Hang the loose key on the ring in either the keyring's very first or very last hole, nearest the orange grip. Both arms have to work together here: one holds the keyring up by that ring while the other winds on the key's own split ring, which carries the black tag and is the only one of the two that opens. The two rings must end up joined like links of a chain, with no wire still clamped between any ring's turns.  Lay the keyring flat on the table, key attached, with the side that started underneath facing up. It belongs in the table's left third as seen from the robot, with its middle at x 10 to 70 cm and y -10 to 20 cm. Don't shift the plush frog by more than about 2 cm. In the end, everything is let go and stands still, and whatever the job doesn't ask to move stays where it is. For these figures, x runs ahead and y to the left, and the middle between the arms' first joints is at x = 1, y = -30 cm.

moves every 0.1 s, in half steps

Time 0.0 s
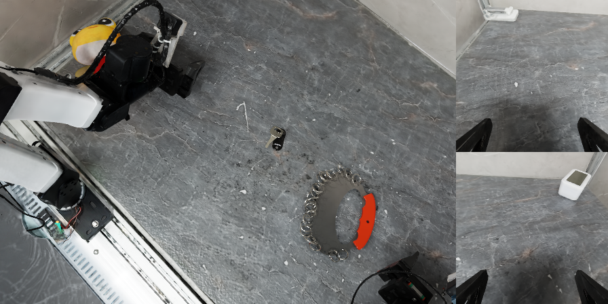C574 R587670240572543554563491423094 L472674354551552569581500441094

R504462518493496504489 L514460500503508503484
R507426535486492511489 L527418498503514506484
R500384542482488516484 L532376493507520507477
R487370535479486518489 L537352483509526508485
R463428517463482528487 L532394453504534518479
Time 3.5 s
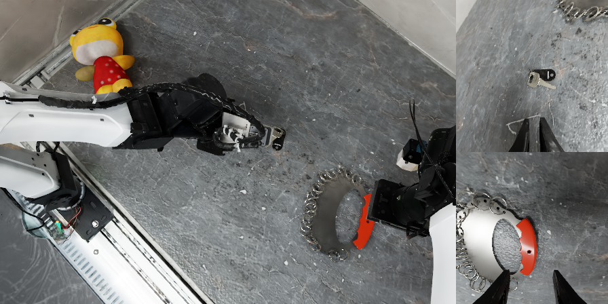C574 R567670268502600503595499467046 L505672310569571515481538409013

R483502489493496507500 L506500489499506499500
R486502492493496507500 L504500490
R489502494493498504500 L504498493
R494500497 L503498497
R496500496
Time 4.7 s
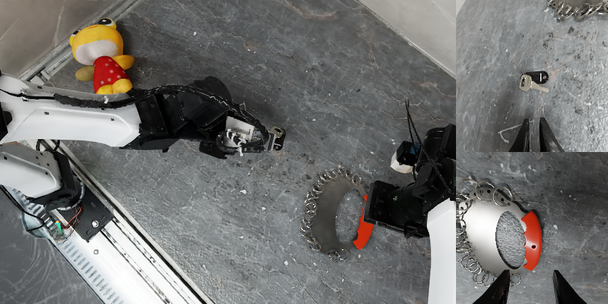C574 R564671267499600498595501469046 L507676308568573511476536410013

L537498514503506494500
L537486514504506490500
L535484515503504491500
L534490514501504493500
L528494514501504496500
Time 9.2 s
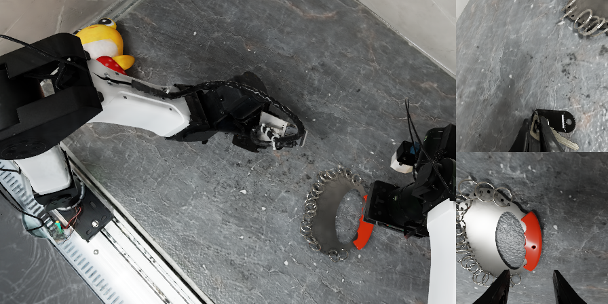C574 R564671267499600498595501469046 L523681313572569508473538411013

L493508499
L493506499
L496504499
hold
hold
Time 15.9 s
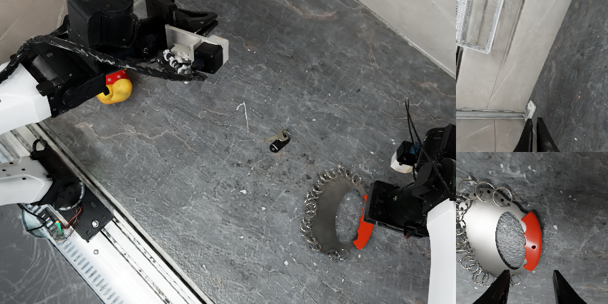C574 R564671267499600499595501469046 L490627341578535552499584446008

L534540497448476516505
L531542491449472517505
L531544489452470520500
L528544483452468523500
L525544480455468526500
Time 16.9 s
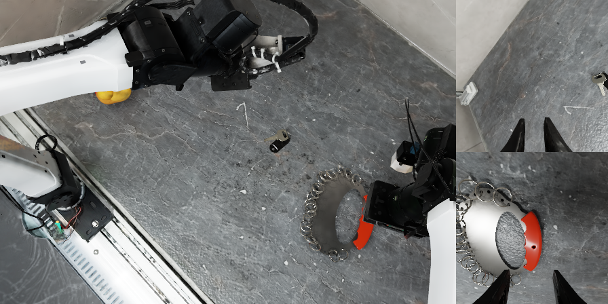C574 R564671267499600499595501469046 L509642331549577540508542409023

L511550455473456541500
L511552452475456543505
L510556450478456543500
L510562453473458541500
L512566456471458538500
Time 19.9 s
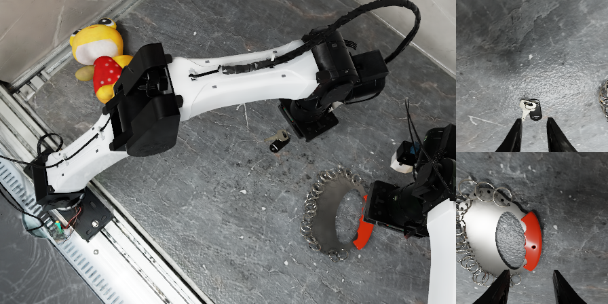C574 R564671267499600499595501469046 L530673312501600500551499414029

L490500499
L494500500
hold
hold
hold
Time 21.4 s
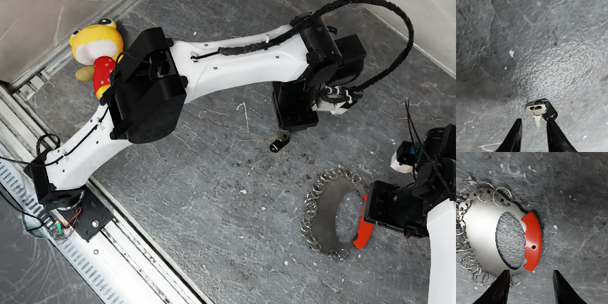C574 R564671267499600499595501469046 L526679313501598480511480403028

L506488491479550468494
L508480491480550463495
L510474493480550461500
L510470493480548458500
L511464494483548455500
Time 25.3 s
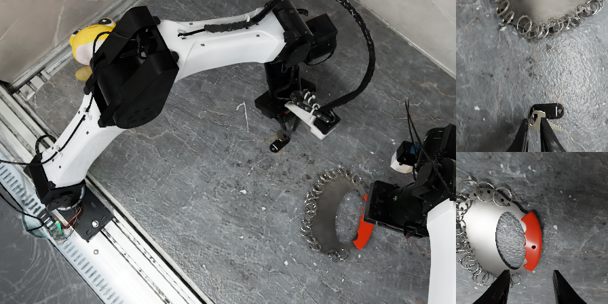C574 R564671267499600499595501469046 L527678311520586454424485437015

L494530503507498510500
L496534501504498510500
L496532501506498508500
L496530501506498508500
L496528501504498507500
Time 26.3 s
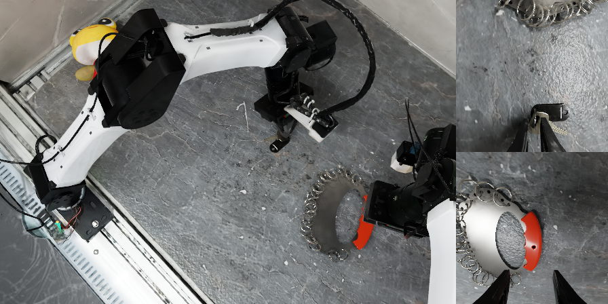C574 R564671267499600499595501469046 L526683311517588456425483436015

hold
hold
hold
hold
L501498499500500500485
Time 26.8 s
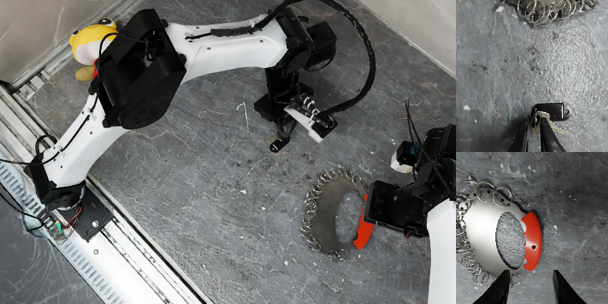C574 R564671267499600499595501469046 L526683311517589457425483436009

L501498499500500500485
hold
hold
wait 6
L501490501
L501482501
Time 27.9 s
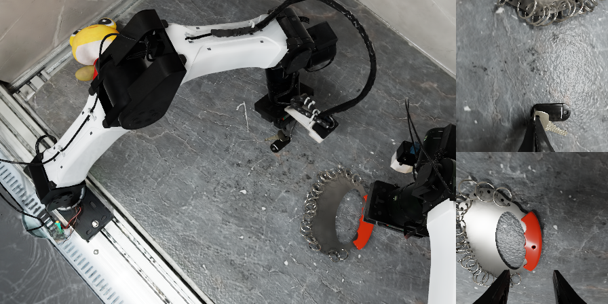C574 R564671267499600499595501469046 L527682311517589457425483436002

L500466500
L497456500
L493424501503500497499
L489394506510500493499
L482386513521498484499
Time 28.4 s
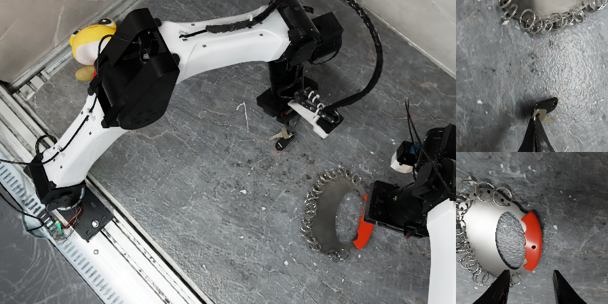C574 R564671267499600499595501469046 L527675312517589458425484435002

L477376523532498473499
L472384526538496467499
L473406530541494464499
L473428535542492463499
L476438538544490462499
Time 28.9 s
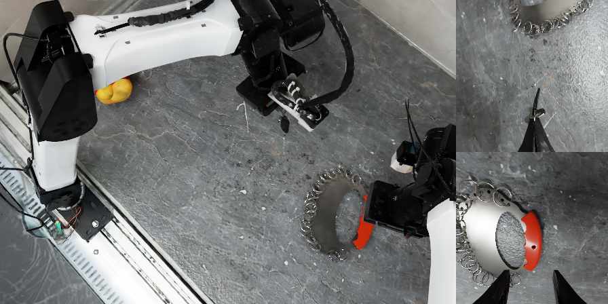C574 R564671267499600499595501469046 L519658313532592477426509434002

L478434543545490457499
L482428550545488455499
L482424558545486452499
L481426565545486449499
L479426567545486449499
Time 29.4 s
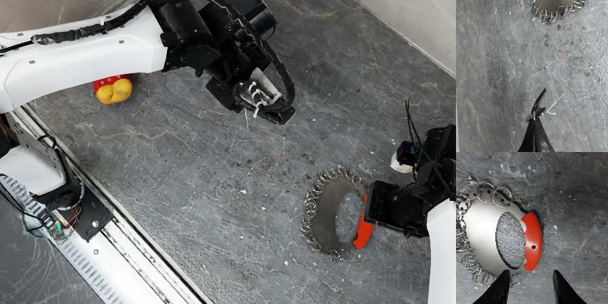C574 R564671267499600499595501469046 L510650318551586499435538434002

L479424567545488449499
L479420567546490447499
L476418567546490447499
L471416567546490447499
L469412565549490447499
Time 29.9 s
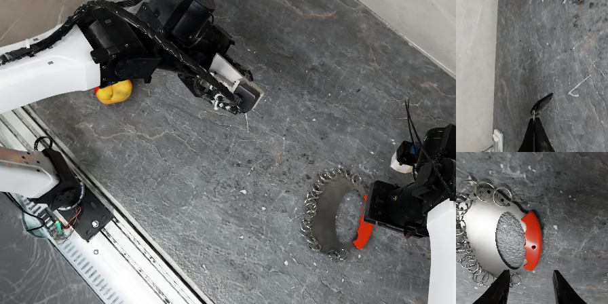C574 R564671267499600499595501469046 L501642328568570520452564440002

L466410560551492449499
L465408553552494450499
L462406544553494452499
L459404538556496452499
L453406530558496453499
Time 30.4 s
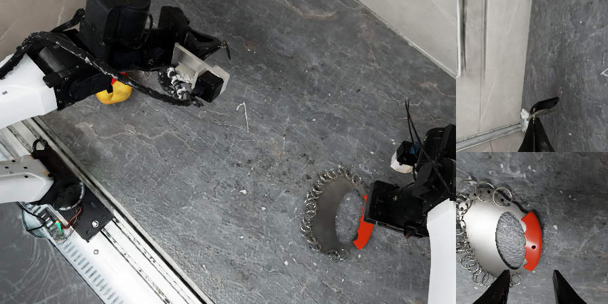C574 R564671267499600499595501469046 L490635336578548540471585455002

L452406526559496457499
L470416516548498466499
L473418510548498469499
L473426507545498471499
L463436506544496473499
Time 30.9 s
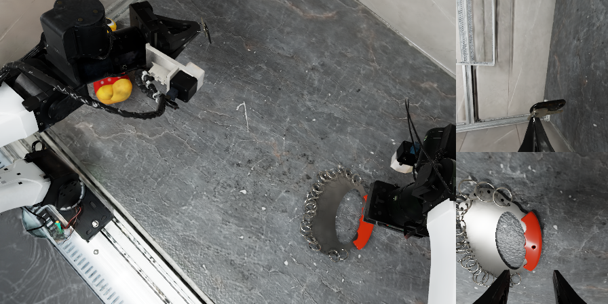C574 R564671267499600499595501469046 L483629338581530550483594471002

L476438504537498477499
L480438500535498479499
L482442499534500480499
L477448497532498481499
L477450497531498483499
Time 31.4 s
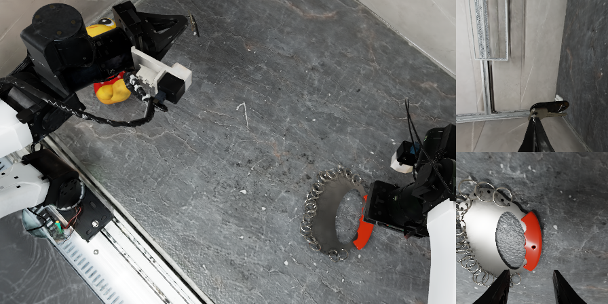C574 R564671267499600499595501469046 L478625339581518555490598483002

L480450497531498483499
L479452496530498481499
L479452496528498483499
L484454496525498486499
L490454496523500486499
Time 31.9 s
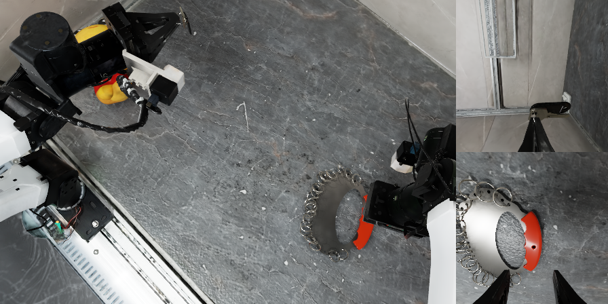C574 R564671267499600499595501469046 L475624339581511558493599490002

L494460497520500489499
L494464497517500489499
L493466499517500489499
L493466499517500489499
L494468497516500490499
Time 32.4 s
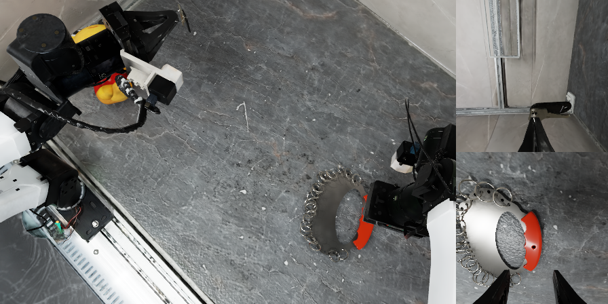C574 R564671267499600499595501469046 L475622339581507558496600494002

L497470497513500493499
L499478499508500494499
L500490500
hold
hold
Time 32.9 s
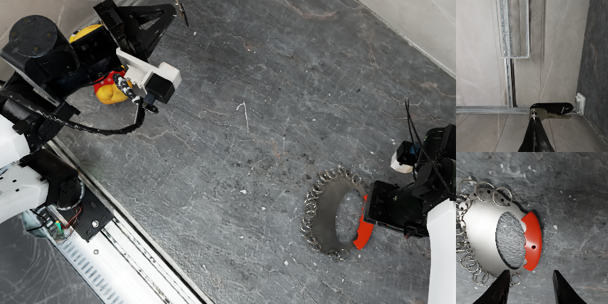C574 R564671267499600499595501469046 L474618338582501558499600499002

L500506500
L500506500
L500506500
L500504500
L499504501
L499504501
L499504501
L500504500
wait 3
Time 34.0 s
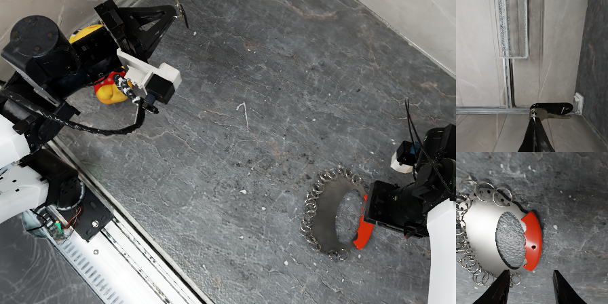C574 R564671267499600499595501469046 L474619338582502558499600498002

hold
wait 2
R503524500
R506544503
R504544501
R509548503503500500500
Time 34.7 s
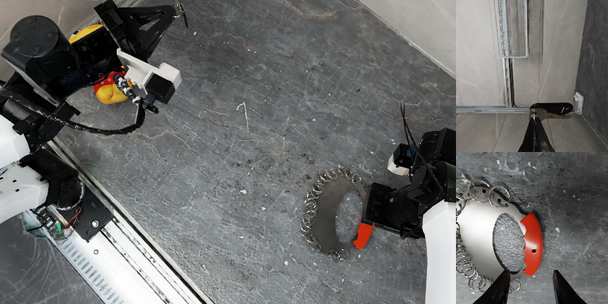C574 R564674267499600499595501469046 L474619338581502558499600498002

R509550506
R510552504
R511546506
R510540504
R506542500
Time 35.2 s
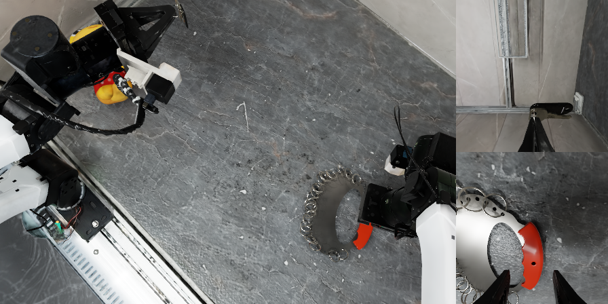C574 R565678268500600501595500469046 L474619338581502558499600498002

R504546499
R503544497
R504548496494500503500
R503552494494500503500
R503550494494500503500
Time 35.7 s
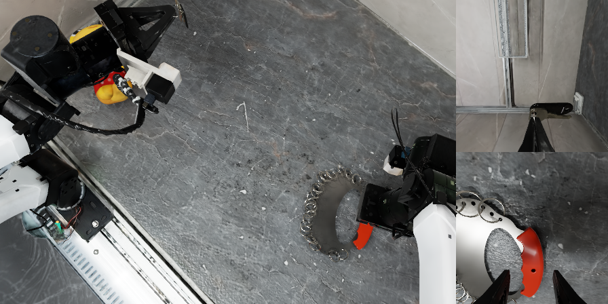C574 R565681268500600502595500469046 L474619338581502558499600498002

R503546491494500503500
R504538493494500503500
R504534493494500503500
R503534494494500503500
R503534494494500503500
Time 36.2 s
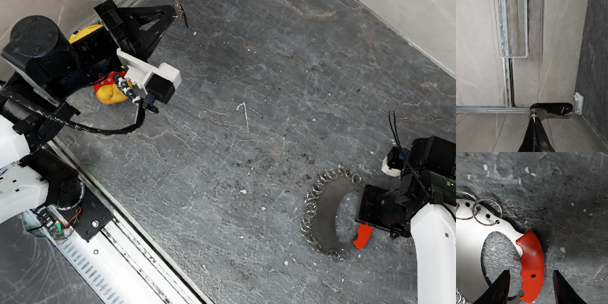C574 R565683268500600502595500469046 L474619338581502558499600498002

R501530493494500503500
R501518493
R503506497
hold
hold
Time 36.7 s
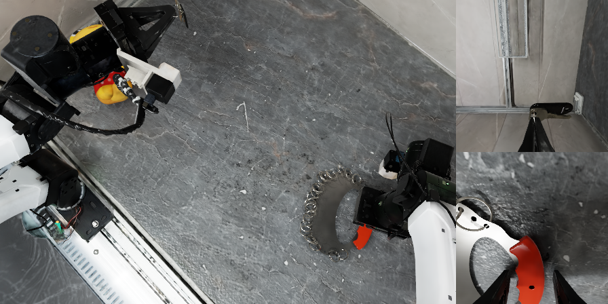C574 R565686267499600500595500469046 L474619338581502558499600498002

hold
hold
R500498500500500500460
R500498500500500500460
R500498500500500500472
R500498500500500500472
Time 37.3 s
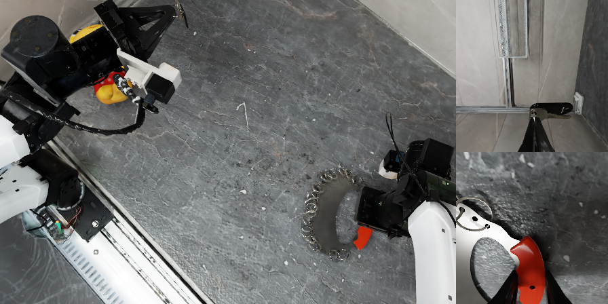C574 R565686267499600500595501469029 L474619338581502558499600498002

R500498500500500500472
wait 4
R496476499500506500490
R494454497499514501490
R489452494499528501490
R486454494503542500490
R482464493504552499490
R479464490504558499490
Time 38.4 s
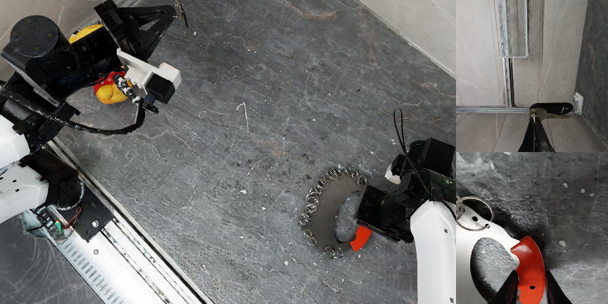C574 R564684266498600497590500455029 L474619338581502558499600498002

R476464490506558497490
R473464493506558497490
R473468493506558497490
R475472497507560496490
R480482497507550496490
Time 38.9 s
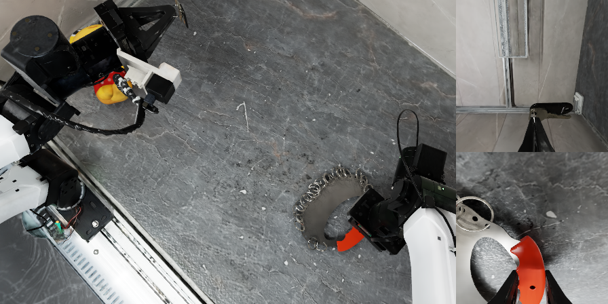C574 R560684262497600495567498426029 L474619338581502558499600498002

R484488504510538496490
R489490509511528494490
R492490511511522494490
R492494509510518496490
R492498509508512497490
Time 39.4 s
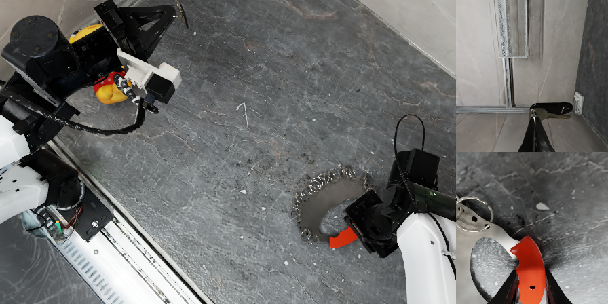C574 R559686262498600498556499417029 L474619338581502558499600498002

R492500506506508497490
R493500504503506497490
R493498501
R492498500
R492498500
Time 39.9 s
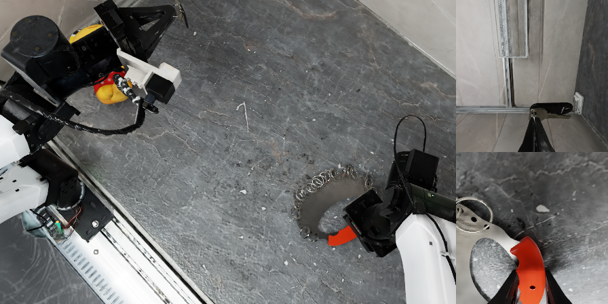C574 R559686262498600499554500416029 L474619338581502558499600498002

R492498500
R492498500
R492498500
R494498500
R494498500
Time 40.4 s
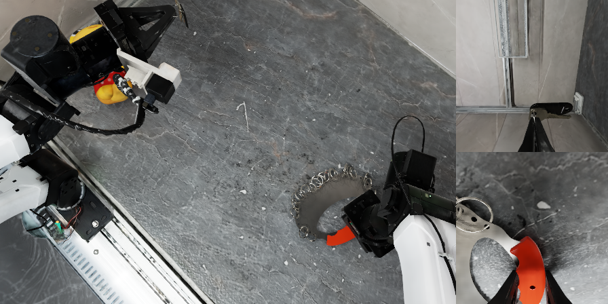C574 R559686262499600499553500415029 L474619338581502558499600498002

hold
hold
hold
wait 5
R503498500500500500516
R503498500501500499516
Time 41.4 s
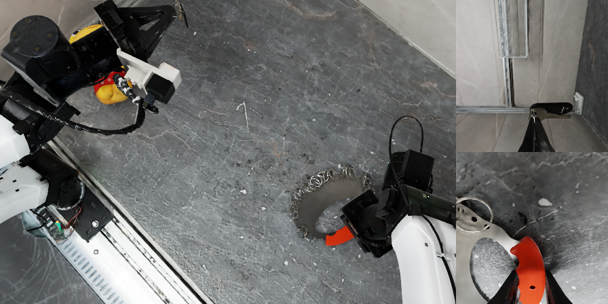C574 R558686262499600499553500415029 L474619338581502558499600498002

R501498501501500499515
hold
hold
hold
R501456504501496501500
R501414504504492501500
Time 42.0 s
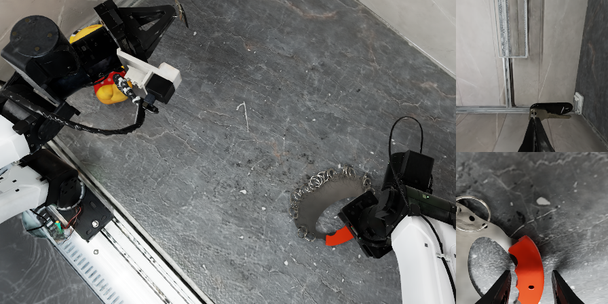C574 R558686262499600499553499415044 L474619338581502558499600498002

R500410503510478504500
R497420500516464507500
R493454493517454511500
R490482490516448513500
R490498487517446511495
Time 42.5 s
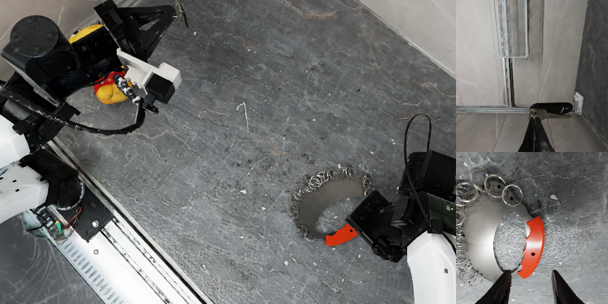C574 R557675261497600506570507429043 L474619338581502558499600498002

R490498496521446510495
R490492504528444508495
R492490511533444507500
R493490510533444504500
R492492511534444503500
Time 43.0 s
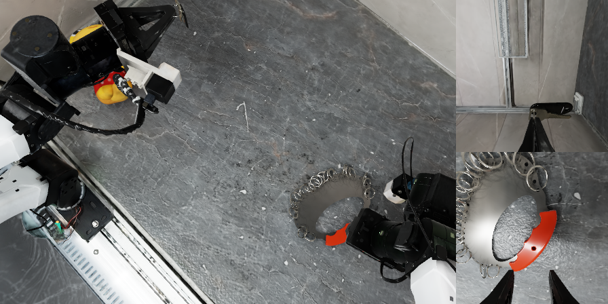C574 R556675259490598515588516455038 L474619338581502558499600498002

R492492511535444501500
R492492511537444500500
R493490513537444497495
R492490514538444496495
R492490514538444496495
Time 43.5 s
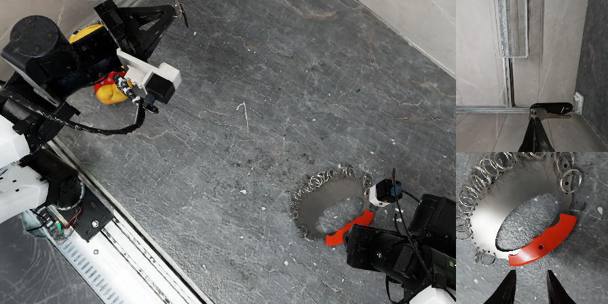C574 R554676257485595527597519488033 L474619338581502558499600498002

R492490514540446494500
R493488513540446491500
R490486513540446491500
R490484513541446490500
R489486511542446488500
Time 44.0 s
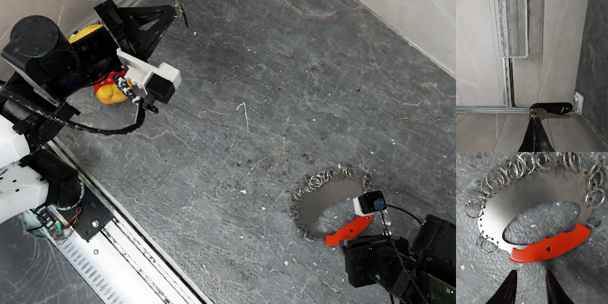C574 R552677255481591536598513517031 L474619338581502558499600498002

R489486509541448487495
R487484510542448486495
R489482511542448483500
R487482510542448483500
R486482509542450483500
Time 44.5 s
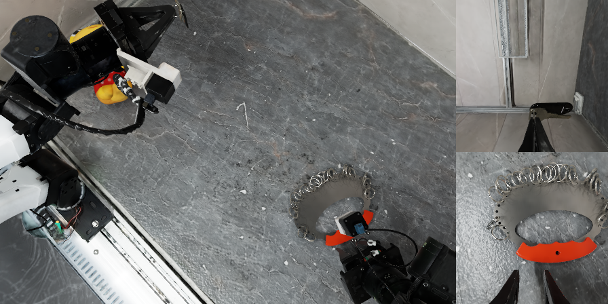C574 R550677253478585547588496548026 L474619338581502558499600498002

R487484507542450483500
R486482506544452481495
R486482506544452479495
R484480504545452477500
R483478506544452476500
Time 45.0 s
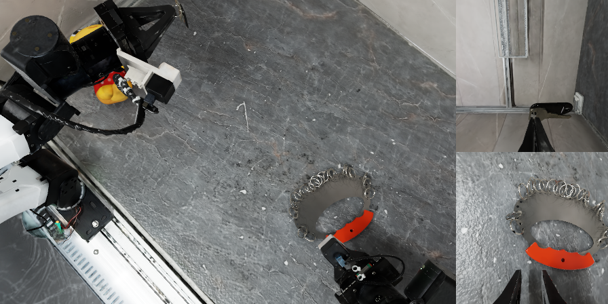C574 R547677250475579555572477565022 L474619338581502558499600498002

R484480504544454476500
R483480503544454476500
R483480500544456476495
R483478500544456473495
R483478500542458474500
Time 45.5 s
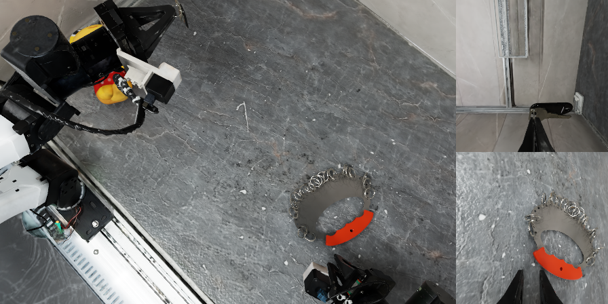C574 R544677247473571564547451574017 L474619338581502558499600498002

R484478501541460476500
R486480503535466479500
R486480503534470480500
R484480501532470481500
R486482500532472481500
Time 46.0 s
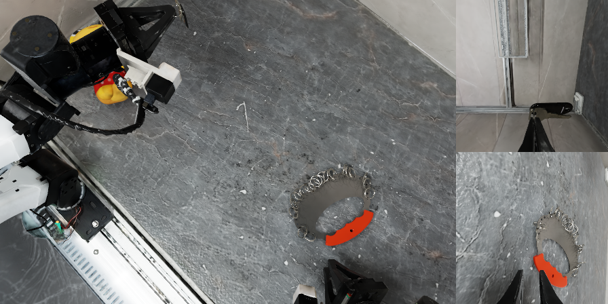C574 R541676245471565570525435571017 L474619338581502558499600498002

R489482503525478489500
R492482506520484494500
R496482510514490500500
R497484509511492503500
R496486507510494504500
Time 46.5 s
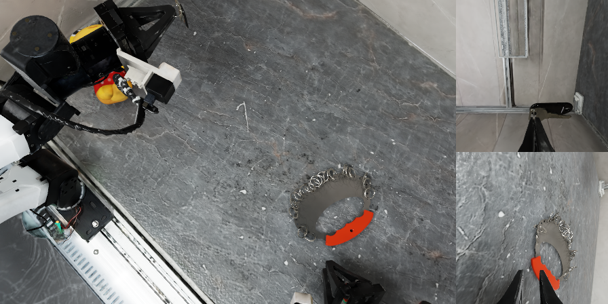C574 R540676245470563572517429569017 L474619338581502558499600498002

R497486506510496504500
R497488506507496504500
R499492504506498503500
R497496503
hold
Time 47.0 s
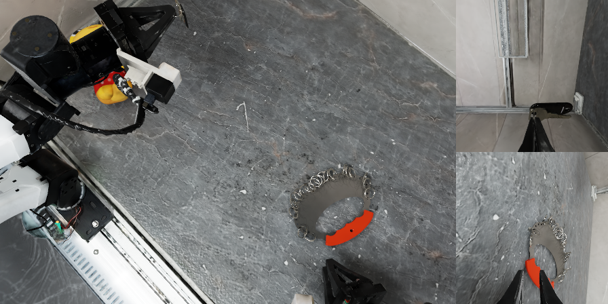C574 R540674245468559574517427566017 L474619338581502558499600498002

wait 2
R501504499
R501504499
R500504497
R499504499
R501504499
R500504497
R496514510
R493522518497502503500
R494524523
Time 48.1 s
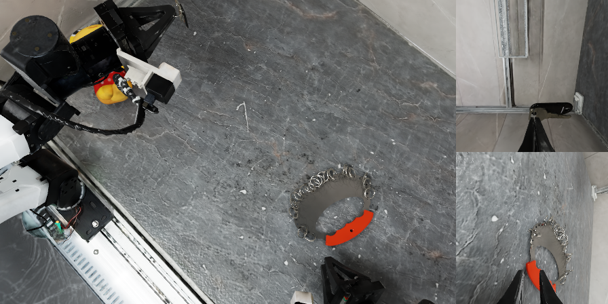C574 R539676247466559574518427566017 L474619338581502558499600498002

R497516520
R503510520500506494500
R503512520500506494500
R500516517499506496500
R503516517499506496500
